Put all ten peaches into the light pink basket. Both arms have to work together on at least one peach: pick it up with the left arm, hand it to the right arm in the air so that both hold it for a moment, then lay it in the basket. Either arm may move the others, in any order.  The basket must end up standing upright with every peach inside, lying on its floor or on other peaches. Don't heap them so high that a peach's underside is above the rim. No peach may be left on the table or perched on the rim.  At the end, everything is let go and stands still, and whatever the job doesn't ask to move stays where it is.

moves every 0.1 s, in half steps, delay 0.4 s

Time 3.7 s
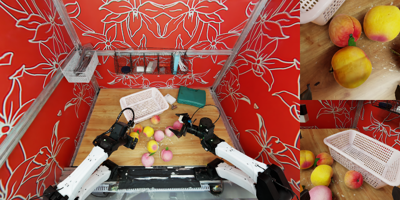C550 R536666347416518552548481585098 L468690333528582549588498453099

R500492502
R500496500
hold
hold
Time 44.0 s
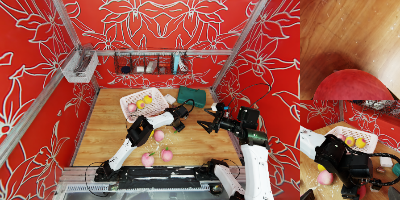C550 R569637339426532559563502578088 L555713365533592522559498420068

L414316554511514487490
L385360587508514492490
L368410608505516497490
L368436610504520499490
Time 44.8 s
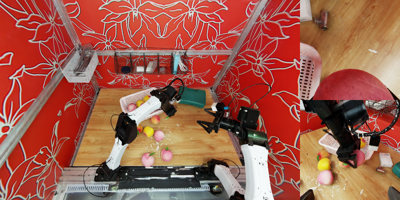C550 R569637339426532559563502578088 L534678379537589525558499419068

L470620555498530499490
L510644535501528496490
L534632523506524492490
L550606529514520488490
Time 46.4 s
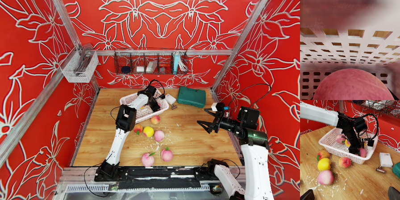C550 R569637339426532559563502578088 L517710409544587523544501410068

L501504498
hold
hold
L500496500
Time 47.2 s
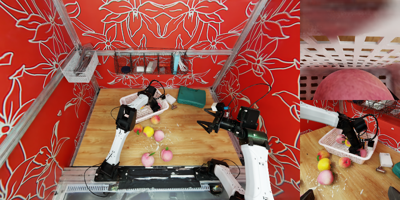C550 R569637339426532559563502578088 L518711409546586522541501409068

hold
hold
hold
hold
L500498500502500500516
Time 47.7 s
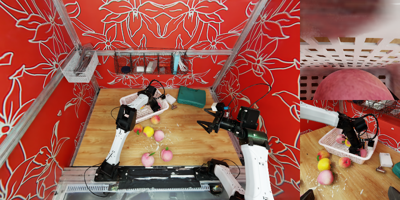C550 R569637339426532559563502578088 L518710409546586521541500409068

L500498500502500500516
L500498500502500500514
hold
L493474496
L488452493
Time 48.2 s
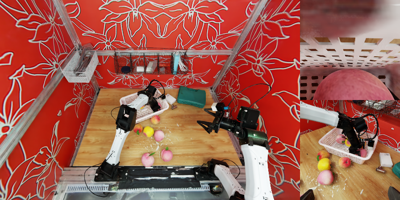C550 R569637339426532559563502578088 L518710409546586521541500409075

L480410484
L473366482
L468314477504502499500
L460282473
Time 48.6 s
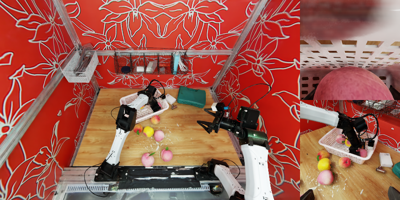C550 R569637339426532559563502578088 L518710409546586521541501409082

L449308434502502501516
L441352391493502506516
L444424355487504507509
L454468351489504507500
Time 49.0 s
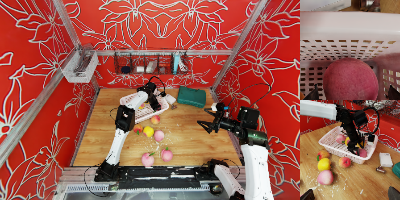C550 R569637339426532559563502578088 L517697407546587520540500409082

L461502349495504505500
L477508355503504503500
L482506356508502500500
L479500361510498500500
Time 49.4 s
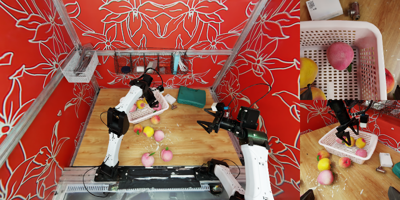C550 R569637339426532559563502578088 L509676393545588518540499408098

L475502364510496500500
L473508364509494502500
L472516361507494502500
L470520357505494503500
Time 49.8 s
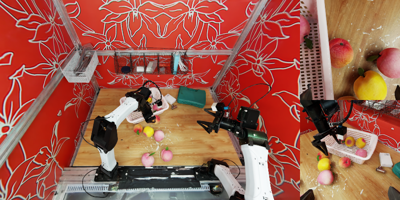C550 R569637339426532559563502578088 L504681364542590510534494406098

L468522358503492503500
L466522360503490503500
L467522374501488504500
L466524387501484506500
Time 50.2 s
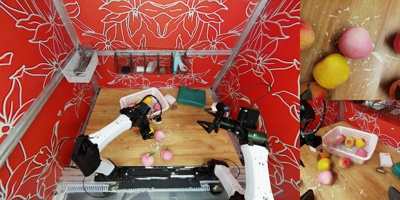C550 R569637339426532559563502578088 L501684338542590510531496405098

L468522417501480506500
L469522440501478506500
L473514476501478506500
L477508499503478503500
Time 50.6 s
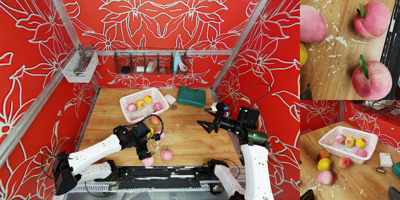C550 R569637339426532559563502578088 L498687312542590508525497403098

L482504511503482503500
L484504512503486503500
L486504510505490503500
L486504510505492503500
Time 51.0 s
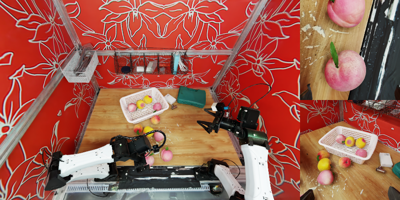C550 R569637339426532559563502578088 L496690300541591508527496404098

L487504507503494503500
L491502506
L497502503
hold
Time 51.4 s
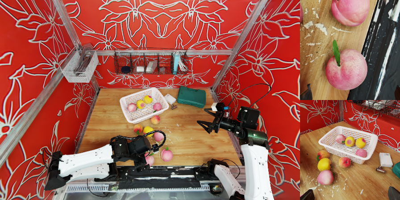C550 R569637339426532559563502578088 L495690301541591510531496405098

hold
hold
L505524503
L512546507
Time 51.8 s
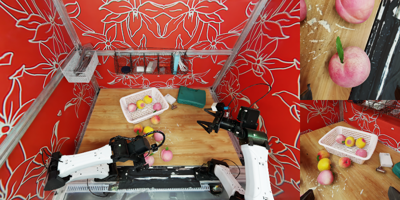C550 R569637339426532559563502578088 L494690301539591511533498405098

L519568510
L530572511
L538562511504502491500
L542552512505502486500
L542538512505504486500
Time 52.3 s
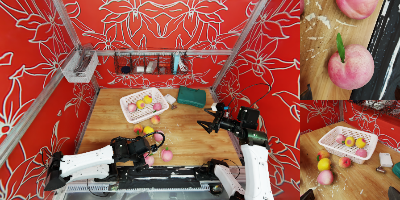C550 R569637339426532559563502578088 L493695302537592511534498406098

L540532513505502486500
L535516510503504489500
L528504506503504489500
L521494503502504491500
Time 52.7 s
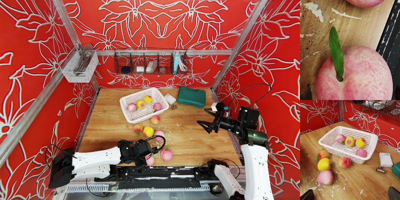C550 R569637339426532559563502578088 L494708303534593511534498406098

L515494503501504494500
L510498500
L510498500
L508498498
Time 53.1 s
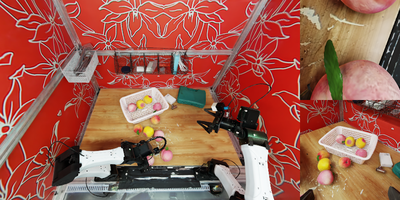C550 R569637339426532559563502578088 L497711304537592512534498406098

L506498499
L503500497
L503500497
hold
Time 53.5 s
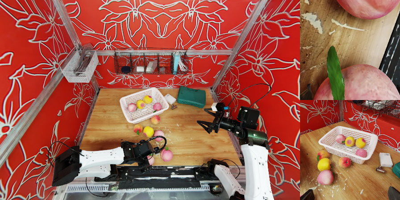C550 R569637339426532559563502578088 L498711305539591513535498406098

hold
hold
hold
L502498500502500500460
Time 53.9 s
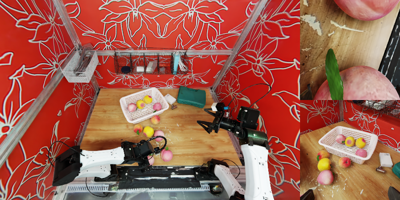C550 R569637339426532559563502578088 L499711305539591512534498406098

L502496500502500500460
L500496502502498500460
L500496502502498500460
L500470502502498500460
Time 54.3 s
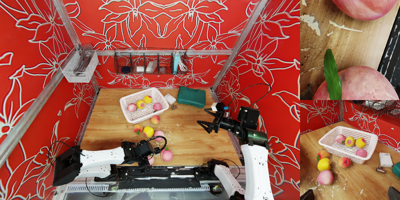C550 R569637339426532559563502578088 L499711304539591512533498406090

L500446502502500500460
L500404516502502500490
L496376528502504501490
L485380565504510507490
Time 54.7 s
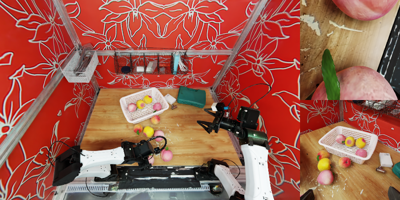C550 R569637339426532559563502578088 L499711304539591512533498406078

L473396593503514512490
L466434622502520516490
L469460629500528516490
L479472633499534515490
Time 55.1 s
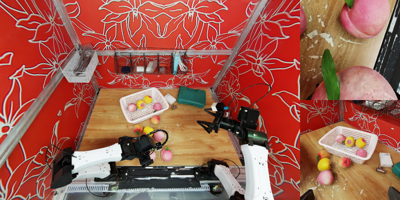C550 R569637339426532559563502578088 L502695309542589515533500406078

L487468635500536510490
L493462640503536505490
L493460642505534503490
L491464640503532503490
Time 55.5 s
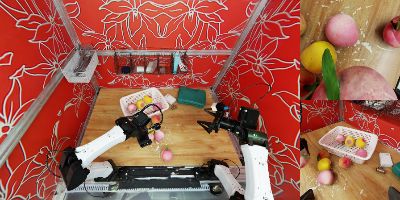C550 R569637339426532559563502578088 L498682333537591517534504406078

L490466638501530504490
L490474630499528504490
L490482620497526505490
L494528604495526505490
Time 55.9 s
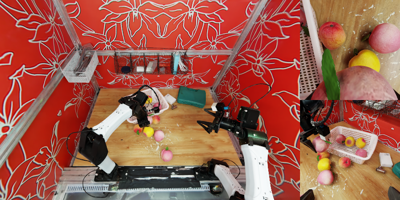C550 R569637339426532559563502578088 L496676360535592517523509403078

L500572595491524506490
L508626558489522507490
L515656536491520506490
L518648516494516501490
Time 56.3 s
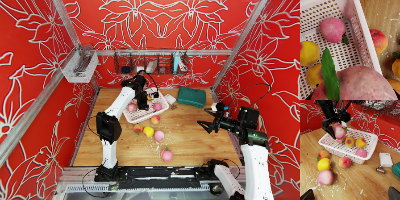C550 R569637339426532559563502578088 L496670388534592520513516402078

L523628525501512498490
L524600531507508494490
L523584525505506495490
L520566516503506495490
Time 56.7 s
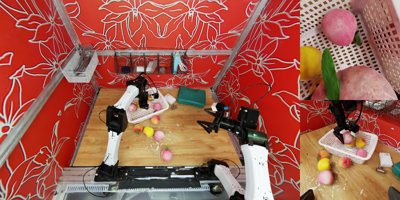C550 R569637339426532559563502578088 L496688398531594513504512401078

L519556510501504496490
L513542501
L509532496495502497490
L506526492493502498490
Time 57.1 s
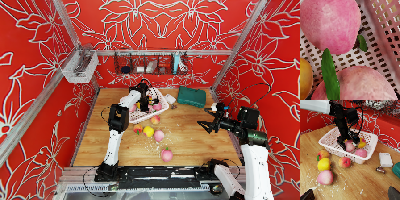C550 R569637339426532559563502578088 L498703401531594514501514401078

L505524488493502498490
L505524486491502498490
L505524486491502498490
L505522486491502498490
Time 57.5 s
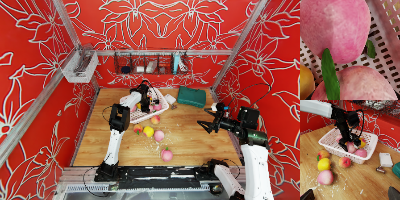C550 R569637339426532559563502578088 L499706404532593516501517401078

L503516489494502499490
L502508491
L501502494
L501502496
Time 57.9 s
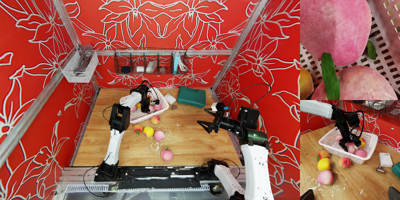C550 R569637339426532559563502578088 L499708403532593516500516401078

hold
hold
L500500498500500500514
L500498498500500500514
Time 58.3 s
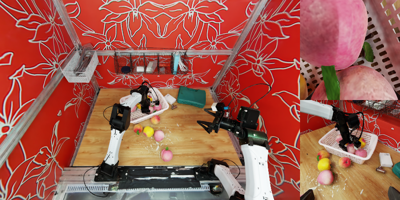C550 R569637339426532559563502578088 L500709403533593514500515401078

L500498498500500500513
L499492502
L499468502
L499442504
L499396502502498500500
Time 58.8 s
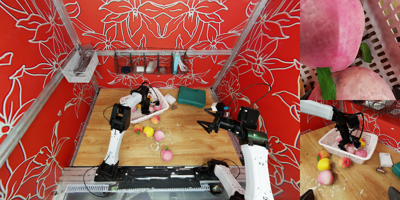C550 R569637339426532559563502578088 L500710402533593513500514401090

L501358504503496497500
L503336479497492497500
L504332450491488498500
L511358403483484498508
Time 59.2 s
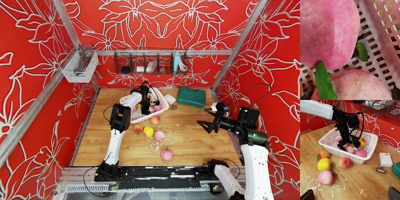C550 R569637339426532559563502578088 L500707402533594512499513401091

L517384368477482499508
L522426334475480500500
L528428327487478497500
L531448330496474493500
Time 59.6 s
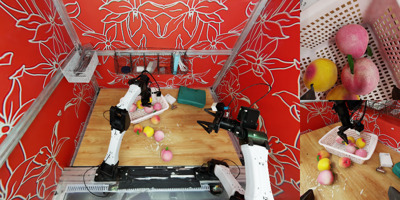C550 R569637339426532559563502578088 L502681402536591518501519402093

L538464351505472488500
L540488369507468488500
L541504379508468490500
L544510382508466490500
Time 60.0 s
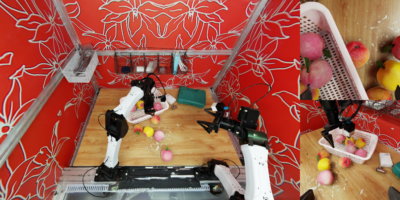C550 R569637339426532559563502578088 L508673374533594504505502400098

L545510382509466487500
L544514384509464486500
L544518386509462486500
L543526407509462486500
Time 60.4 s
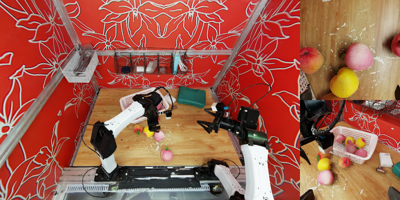C550 R569637339426532559563502578088 L514676345534594501510498401098

L541532424508464484500
L534532463510466483500
L528528489510470483500
L525502517512476483500
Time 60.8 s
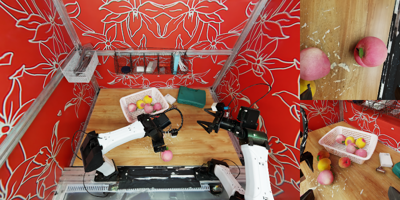C550 R569637339426532559563502578088 L520684318534594501516496401098

L523484525512480483500
L519474528513484485500
L514474523511488487500
L509476520510490491500
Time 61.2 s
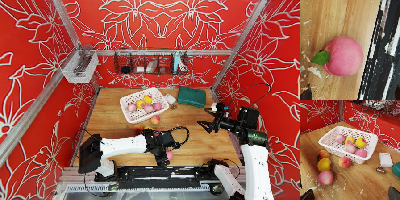C550 R569637339426532559563502578088 L522694306533594503523494403098

L507478521510490491500
L506480517508492492500
L505482513507496494500
L504490507
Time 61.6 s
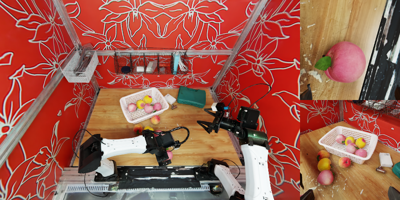C550 R569637339426532559563502578088 L524694307536593505527495404098

L501498504
hold
hold
hold
